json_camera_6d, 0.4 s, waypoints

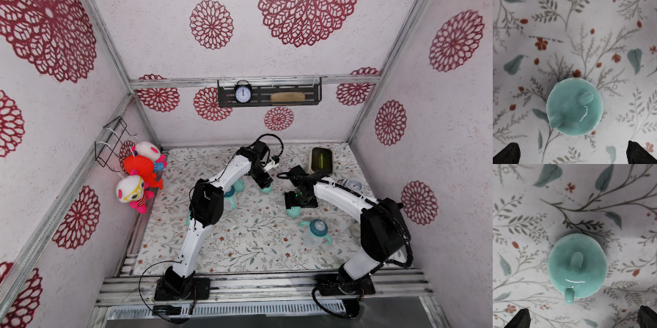R 226 181 899, 2 48 87, 100 -4 0, 82. L 80 75 990, 35 43 83, 53 64 -55, 84. Camera 895, -2 -64 -76
{"right": {"position": [0.226, 0.181, 0.899], "rotation": [-0.031, -0.874, 0.485, 0.999, -0.036, -0.001], "gripper": 0.082}, "left": {"position": [0.080, 0.075, 0.990], "rotation": [0.775, -0.632, 0.005, 0.529, 0.645, -0.552], "gripper": 0.084}}

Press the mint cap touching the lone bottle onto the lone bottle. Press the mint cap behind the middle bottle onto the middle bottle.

{"right": {"position": [0.221, 0.200, 0.949], "rotation": [-0.029, -0.889, 0.456, 1.000, -0.028, 0.009], "gripper": 0.083}, "left": {"position": [0.098, 0.093, 1.036], "rotation": [0.768, -0.640, -0.021, 0.528, 0.651, -0.546], "gripper": 0.084}}
